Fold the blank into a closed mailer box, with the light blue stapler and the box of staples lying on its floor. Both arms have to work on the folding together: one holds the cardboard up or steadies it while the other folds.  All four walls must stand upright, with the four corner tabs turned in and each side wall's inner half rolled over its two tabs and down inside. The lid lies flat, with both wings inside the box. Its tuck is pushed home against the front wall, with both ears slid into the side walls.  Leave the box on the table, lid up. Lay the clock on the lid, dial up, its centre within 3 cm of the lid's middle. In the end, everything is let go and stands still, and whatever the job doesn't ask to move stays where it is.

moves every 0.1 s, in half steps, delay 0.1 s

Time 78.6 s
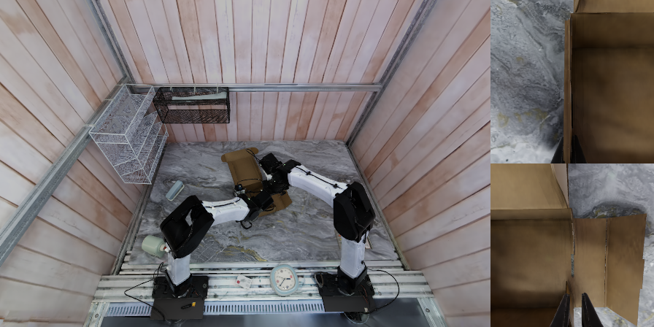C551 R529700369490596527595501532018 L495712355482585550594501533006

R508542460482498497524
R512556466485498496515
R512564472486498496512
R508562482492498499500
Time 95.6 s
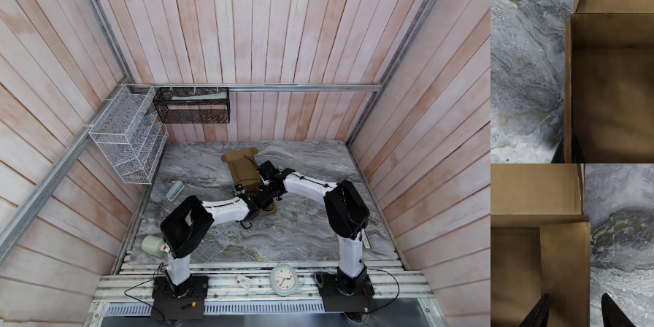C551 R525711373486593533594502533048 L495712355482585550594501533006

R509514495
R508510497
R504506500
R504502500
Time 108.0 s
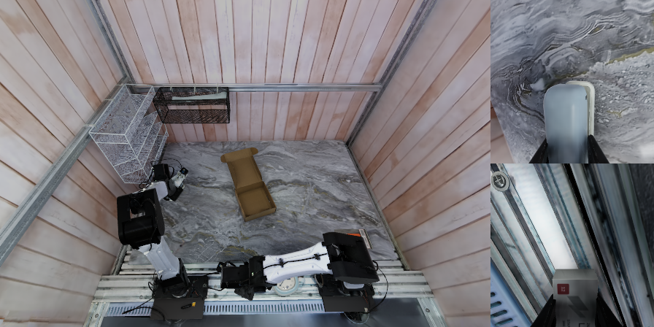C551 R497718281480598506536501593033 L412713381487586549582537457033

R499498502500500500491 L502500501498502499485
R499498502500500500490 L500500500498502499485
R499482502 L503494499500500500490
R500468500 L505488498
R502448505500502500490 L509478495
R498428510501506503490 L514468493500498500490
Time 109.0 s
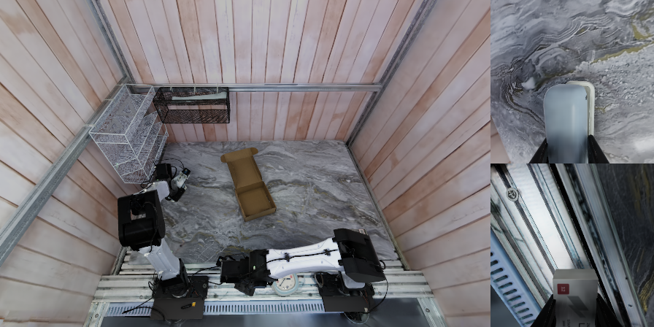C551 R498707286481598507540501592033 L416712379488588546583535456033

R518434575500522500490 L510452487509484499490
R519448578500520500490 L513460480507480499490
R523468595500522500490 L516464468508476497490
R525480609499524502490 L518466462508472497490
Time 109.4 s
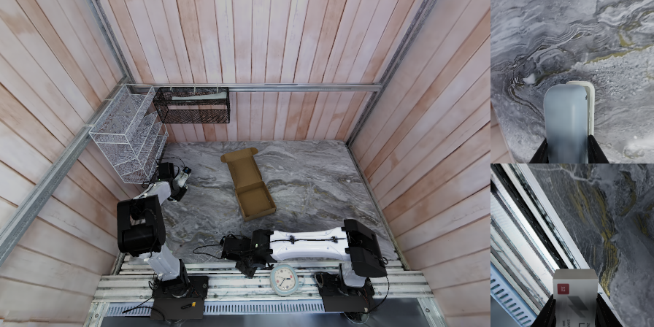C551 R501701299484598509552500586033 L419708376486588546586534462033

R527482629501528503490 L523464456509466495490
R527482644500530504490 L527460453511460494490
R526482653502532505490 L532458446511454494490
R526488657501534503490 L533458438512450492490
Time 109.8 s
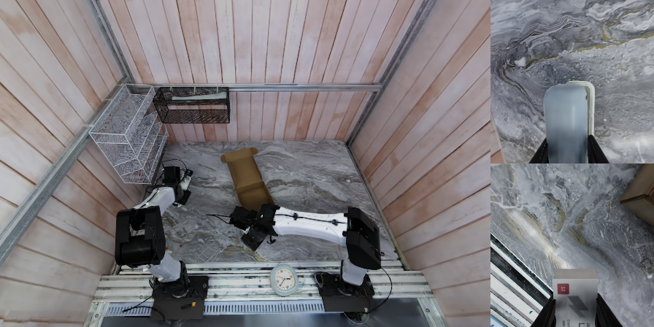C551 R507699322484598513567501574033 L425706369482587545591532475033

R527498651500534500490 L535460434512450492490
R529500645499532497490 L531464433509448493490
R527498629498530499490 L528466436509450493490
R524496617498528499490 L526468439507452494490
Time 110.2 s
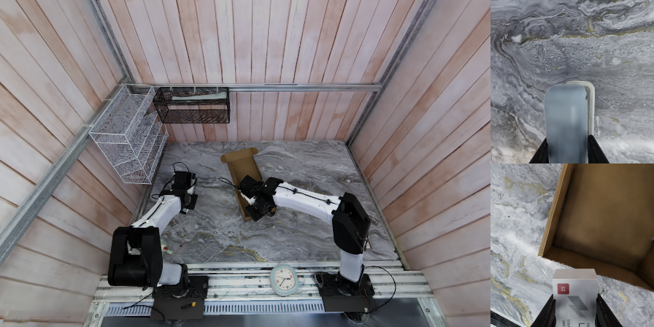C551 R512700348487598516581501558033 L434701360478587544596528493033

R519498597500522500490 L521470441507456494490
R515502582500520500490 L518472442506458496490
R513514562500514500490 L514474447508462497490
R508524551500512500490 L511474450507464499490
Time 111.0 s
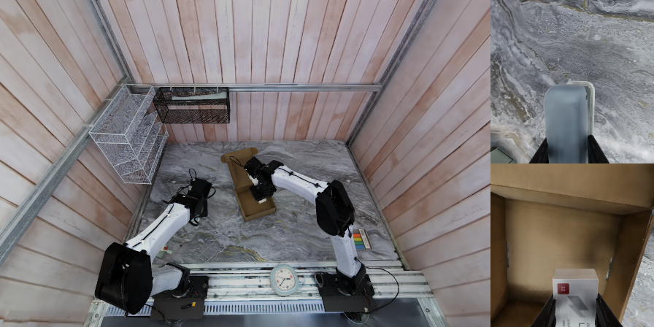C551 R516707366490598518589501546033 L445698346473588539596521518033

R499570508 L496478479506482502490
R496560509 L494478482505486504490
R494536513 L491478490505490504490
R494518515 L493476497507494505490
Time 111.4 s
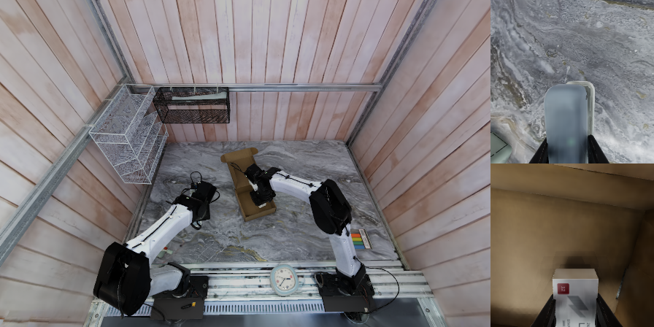C551 R516716366491598517589501546033 L446698343472589536595521523033

R495510511 L490474502509496504490
R499510508 L489474504509496504490
R500510504 L489474506509496504490
R502510505 L489474506508496506490
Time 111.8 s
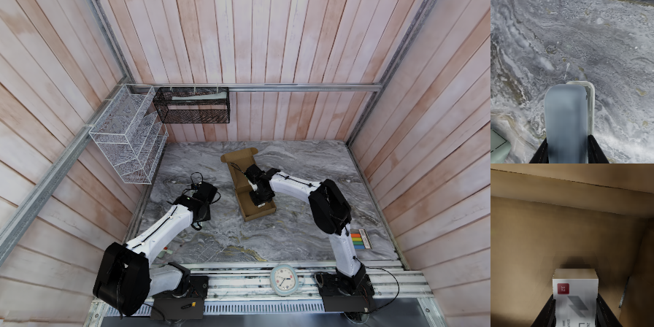C551 R515716367489598519589501546033 L447698342472589536595520523033

R503510503 L489476506508496506490
R503508503 L491476505507498503490
R502506501 L494482504506498502490
L497490503
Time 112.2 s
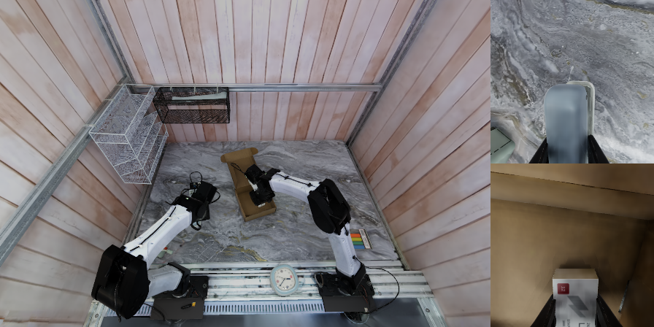C551 R516717367490598518589501545033 L446695343470587538595521525033

hold
hold
hold
hold
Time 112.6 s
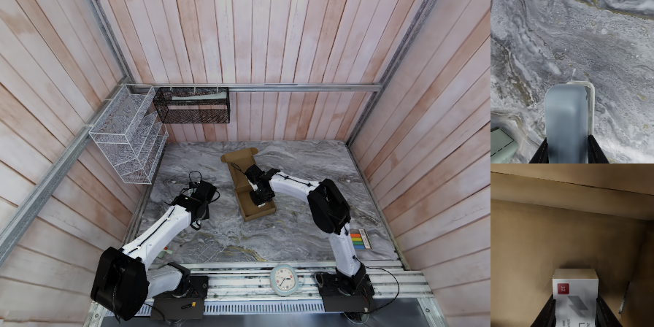C551 R516717367489598518589501545033 L445695343469587539594522526033

hold
hold
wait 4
R500498500500500500514
hold
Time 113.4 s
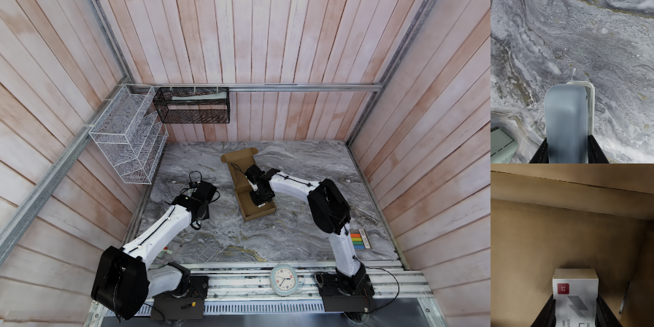C551 R516717367489598518589501545035 L445695343469587538594522526033

hold
R500500500500500500491
R500498500500500500491
R500498500500500500495
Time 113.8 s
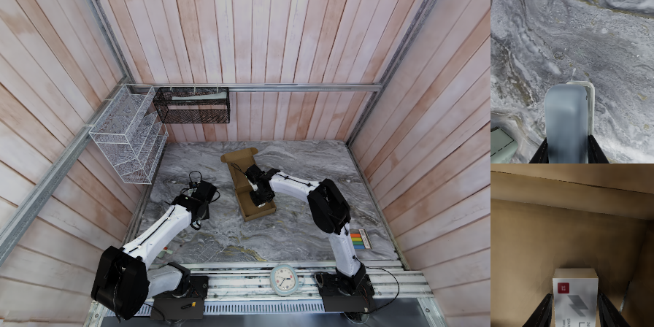C551 R516717367489598518589501545038 L445695343469587538594522526033

hold
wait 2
R500494500500500500507
R500488500500500500507
R501468498
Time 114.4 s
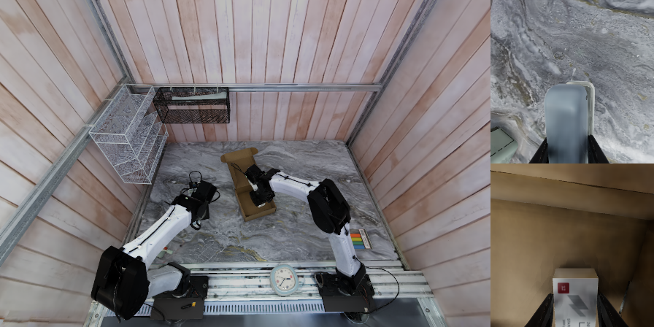C551 R516717367490598518589501545044 L445695343469587538594522526033

R501448498
R497420501
R495396502502500505500
R497394503501498507500 L502502501500498500490
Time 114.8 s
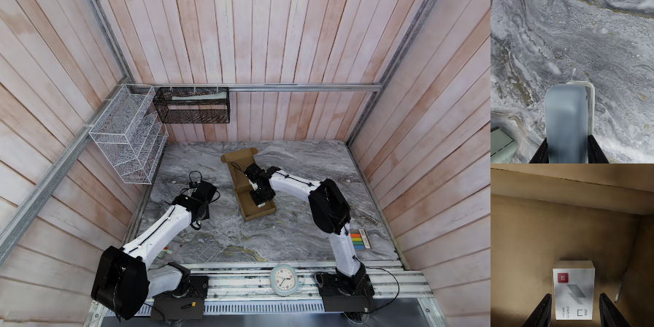C551 R516713367491598516589501545044 L445695343469587538594522526033

R502398501501498509500 L504502502502496501490
R513416506499498517500 L520500509
R522432509497496523500 L535498515502494501490
R539438521493498532500 L562496527504494502490
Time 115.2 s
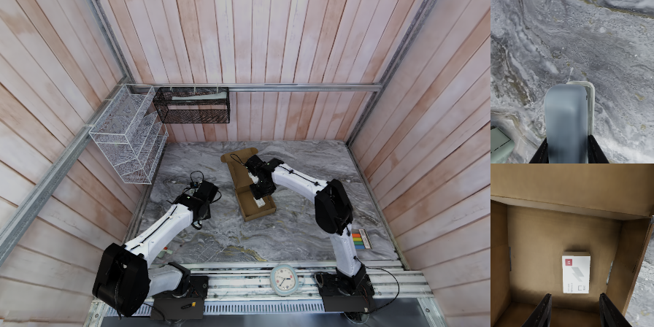C551 R517703368485598515589506545044 L449695344470588538594521526033

R552444527492498540500 L578498531503492503490
R554454532489500541493 L600498536503492503490
R549460534488500543493 L611498541502492505490
R526462542490498544492 L617498542501492507490
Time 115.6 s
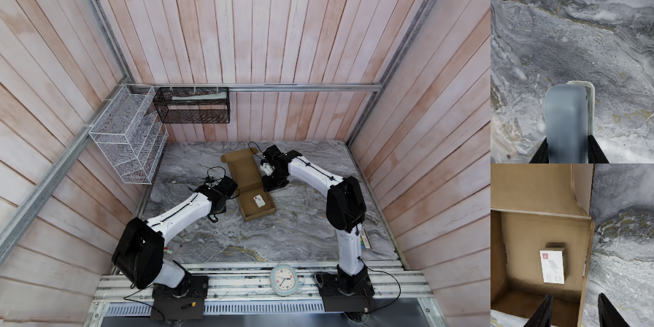C551 R528700375471595509589524539038 L467695352472588539595519525033

R511462546491498546495 L615500541499492506490
R493464567489498550493 L603500533499494508490
R487476581486500553495 L590502528496494509490
R486490588482502553492 L572502520495496511490
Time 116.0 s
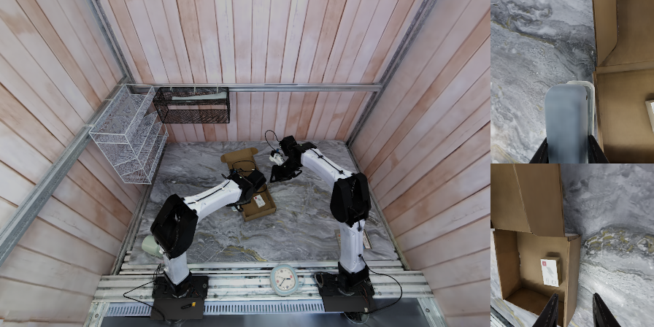C551 R532695387451587507583544534029 L491695361474588540595516526033

R491494581480502552494 L560502517494496513490
R488492569481502549492 L540510508493496517490
R486488559482502547494 L528516506492498518490
R476498546483502545493 L510530498489498521490
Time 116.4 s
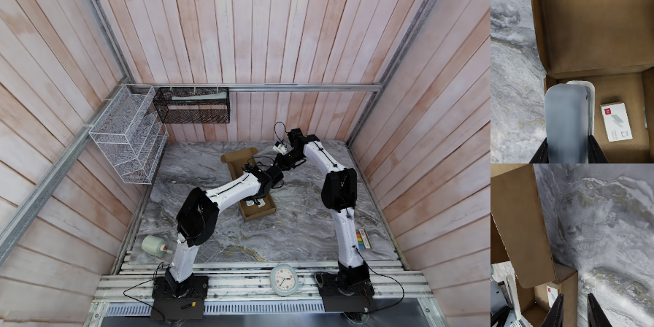C551 R533698402434575504573563526019 L504696366474588540595516526033

R468508539484502543495 L498538495488498523490
R462530527480504546493 L486552492486498527490
R457544525479504548495 L482560490483498530490
R457546525483504545495 L481560489484498528490
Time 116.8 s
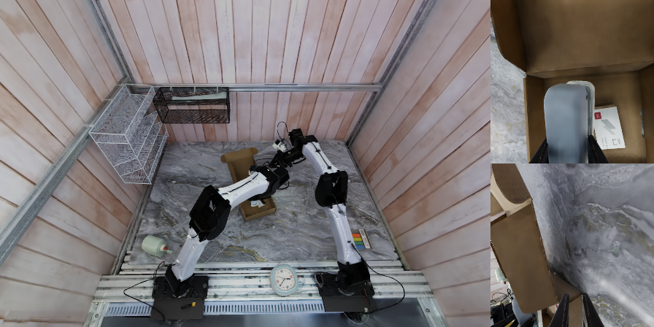C551 R529703408421561500560578519011 L507703368468588535594523526033

R461548531486504542500 L481556489486500527490
R468538528491504535500 L478544486491500520490
R474524526496502529500 L478534486493502517490
R483498523504502521494 L478530486494500515490
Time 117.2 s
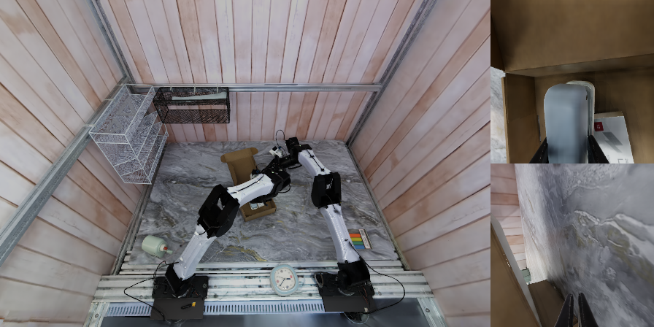C551 R524714411413549498549587510006 L507709368464588532592529526033

R490488518507500514494 L478530486494500515490
R493484512506500511500 L478530486494500515490
R495486507505498509500 L478530486494500515490
R496488505503498508500 L478530486494500515490
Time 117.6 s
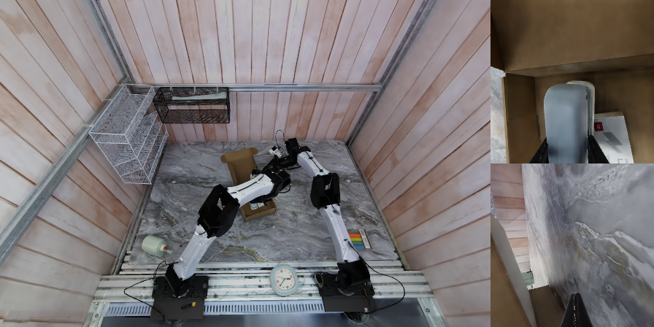C551 R523714413411547500546588512000 L507709368464587532592529526033

R497488503501498507500 L478530486492500514490
R497490503501498507500 L478528486491500511490
R499494502 L480528485490500509490
L480528485490500509490
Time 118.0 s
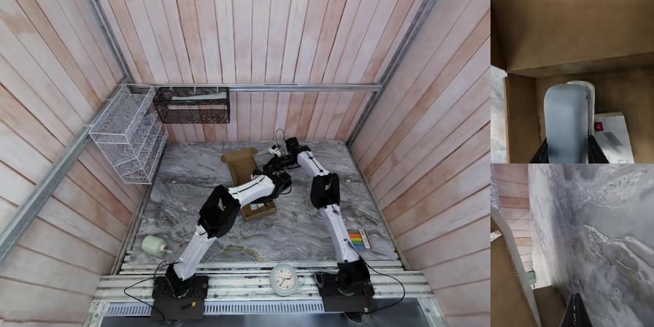C551 R523712414410544500543589514000 L507709368462586534592530526033

R501504498 L480528485488500508490
L480530485488500508490
L480528485488498508490
L480528485488498508490
L478514484488498508490
L478500484489500506490
L477492482489500506490
L477486482489500506490
L474492480489500506490
L471498477489500504490
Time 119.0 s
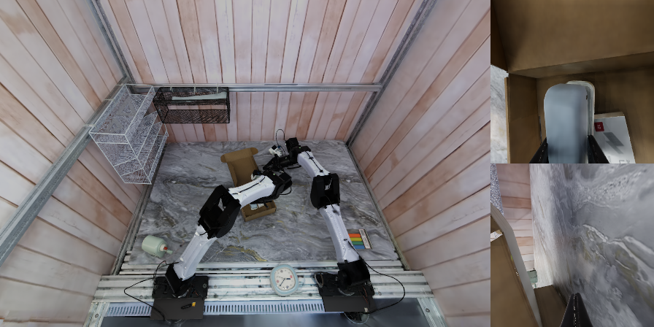C551 R523713414410543500543590513000 L507709367461585534591532525033

L474510480489498504490
L477520482489498504490
L490508493
L493510497
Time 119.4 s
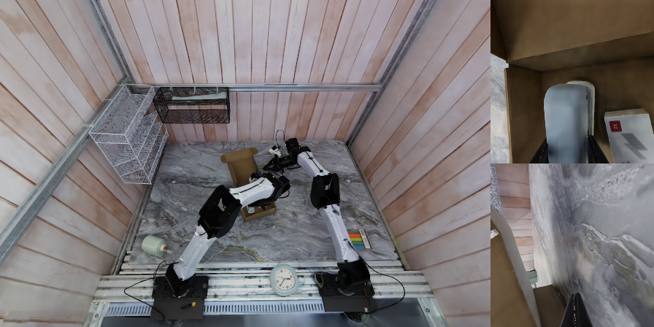C551 R523713413410543499543590512000 L504712365458585531590535524033

L491504496
R499496502 L491502496
L491502496
L491502496
L491502496
L491502496
L491502496
R501496503 L491502496
R501496503 L493500495
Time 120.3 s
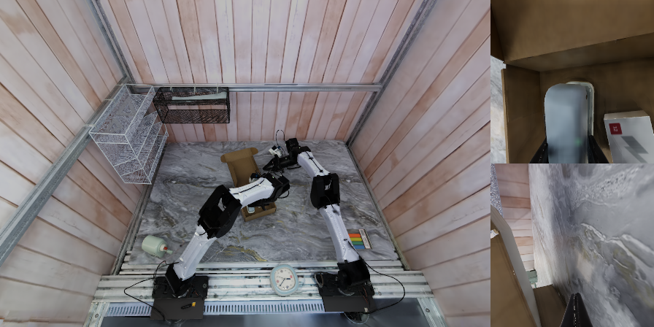C551 R523713414410543499543590513000 L504712365459585532590535525033

L493500495
L493500495
R501506498 L493500495
R501506498 L493500495
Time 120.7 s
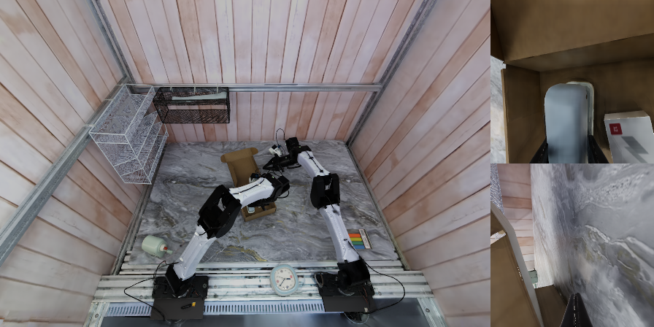C551 R523712414410543500543589513000 L504712365459585532590535525033

R501506498 L493500495
R500506500 L493500495
R500506500 L493500495
R500506500 L493500495
R500506500 L493500495
R500504500 L493500495
R500504500 L493500495
L493500495
L493500495
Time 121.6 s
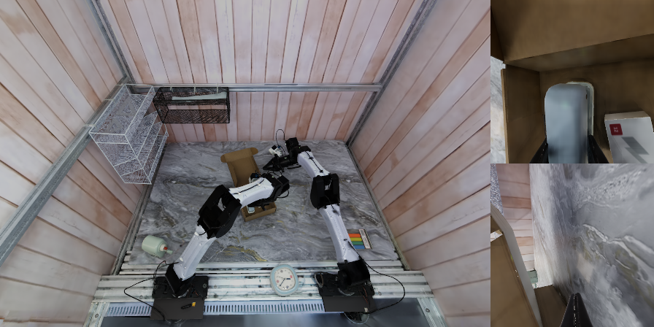C551 R523713414410543499543590513000 L504712365459586531591535525033

L493500495
L493500495
L493500495
L493500495
L493500495
L493500495
L493500495
L494500493496500500509
L493500495
L493500495
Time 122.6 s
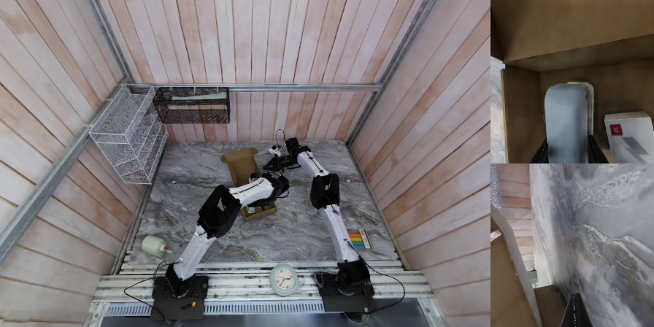C551 R523713414410543499543589513000 L504712365459586531591534525033

L494500493
L494500493
L493500495496500500514
L494500493496500500514
L497496497497500501509
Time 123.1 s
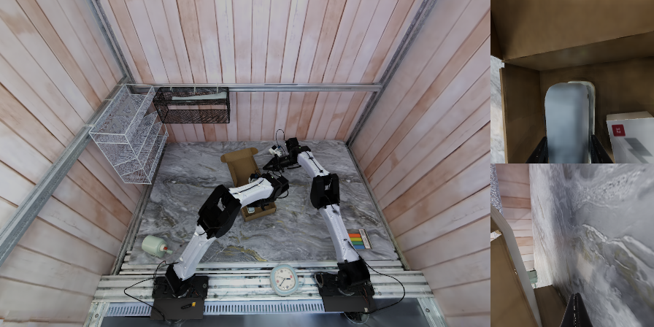C551 R523713414410543500543589513000 L503714365458586529590535525046

L504490500
L504490500
L504490500
L506482501502502496500
L510476502504502495500
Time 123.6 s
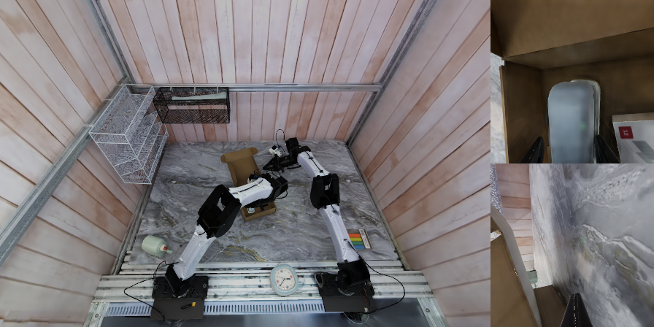C551 R523713414410543500543589513000 L502713364458586529590536525047

L518458503508502491500
L527436503515502485500
L533418505519502480500
L534408506522504479500
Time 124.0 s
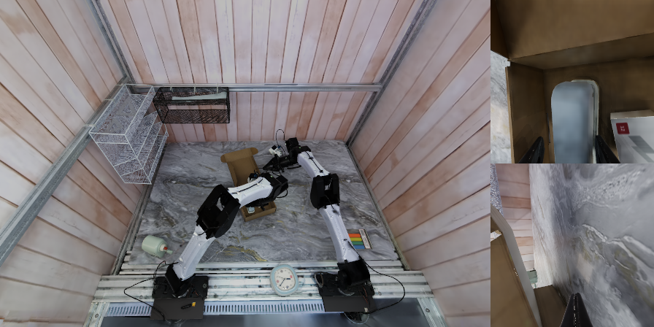C551 R523713414410543500543589513000 L503709365461587531591532525047

L531420504524502480500
L521436502523500482500
L504458495529498484500
L490474489532496486500
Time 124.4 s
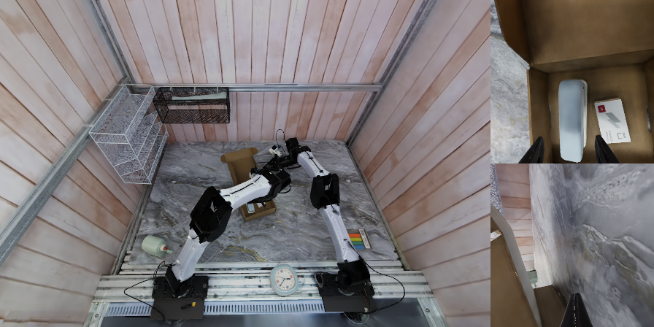C551 R523713414410543500543589513000 L506700364469587538594522526047

L473480477541494485500
L470478474550492480500
L471478477553492477489
L478476484552494475489
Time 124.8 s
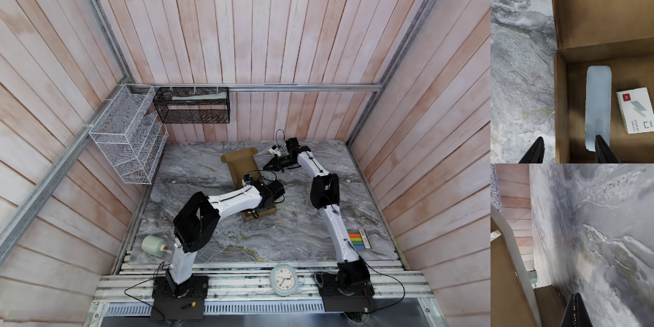C551 R523713414410543500543589513000 L497700355470582548594516530043

R489496500501502498500 L492484499544494478489
R477494499499504497500 L496494505536496483495
R455494489499506497500 L504516515527498488494
R433478484 L507538518519500491500
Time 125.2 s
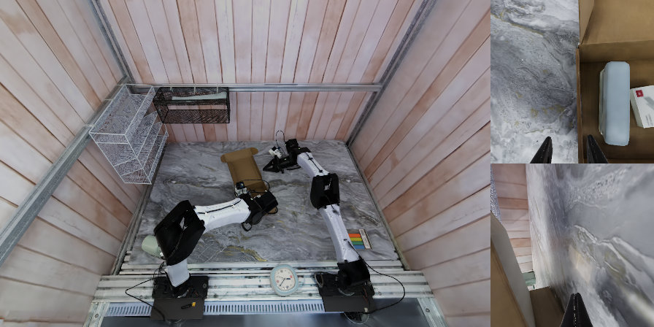C551 R523718413411545500544589509000 L493702352475577558594507532031

R500500500500500500500 L500500500500500500500
R500500500 L500500500500500500500
R508500506 L503494499
R510506498
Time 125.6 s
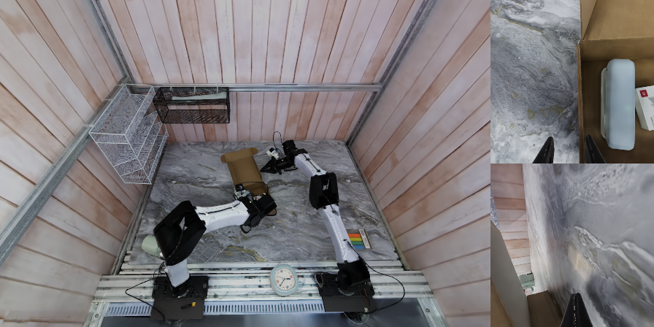C551 R520716414411545500545589512000 L493703352475577558594506532029

R509508493494502499500
R507506494
R504506495
R505498498
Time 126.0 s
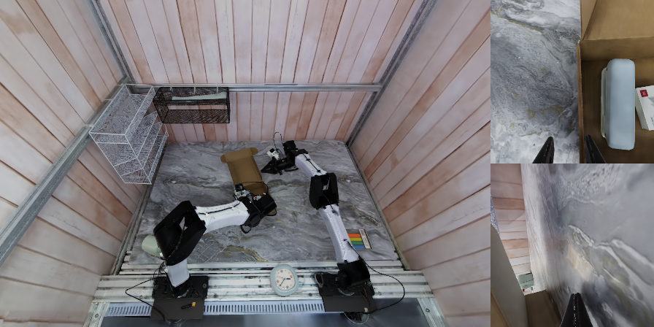C551 R521718413411545500545589511000 L493703352475577558594507532029

R505498498
R503498497
R503500497 L503498503
R503500497 L503498503
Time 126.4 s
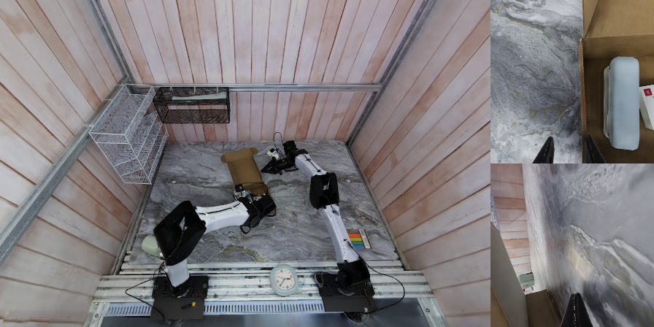C551 R521718413410544500544589511000 L493704352475578558594507532029

R503500497
hold
hold
hold
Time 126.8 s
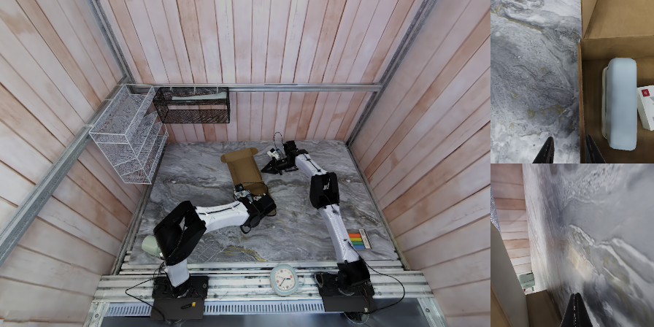C551 R521718413410544500544589510000 L493704352475577558594506532029

R501484498497500501500 L505496504507500499500
R498468495498498504500 L511494509512500497500
R493454495 L514496513515500496500
R486442496504498506500 L515498515515502496500
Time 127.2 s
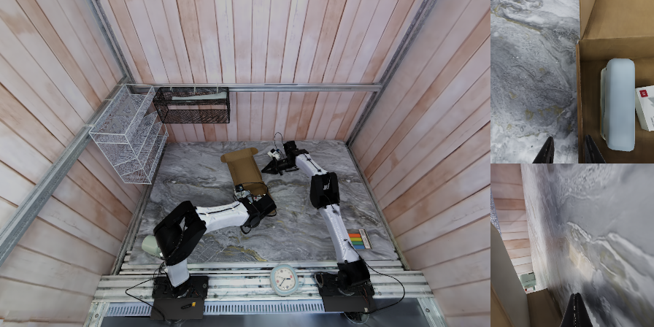C551 R522718412411545498545589506000 L494704352476576560595504532029

R476442501508498506500 L513514516510500498500
R469442502513498506500 L508528517507500499500
R461448505515498506500 L504530515
R457456503515498504500 L500530511
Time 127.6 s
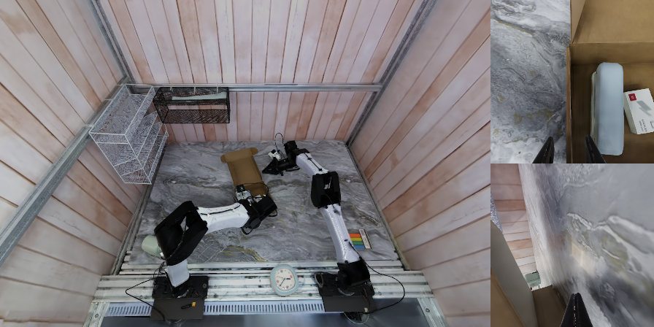C551 R522716411411545499545589502000 L496706354479575563595500532029

R449462502517496505500 L501520509
R447462501517496505500 L501512509
R448460504518496508500 L498510506
R450456505518496508500 L496510505
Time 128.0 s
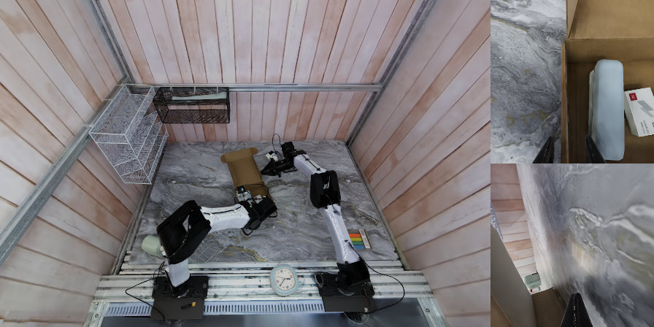C551 R517717408411546498546589501000 L497707354480574564595499531029

R452456505518496508500 L494510504500498504479
R452456505518496508500 L494510504500498504479
R461458505518496508500 L495504502501498503489
R467458505518494508500
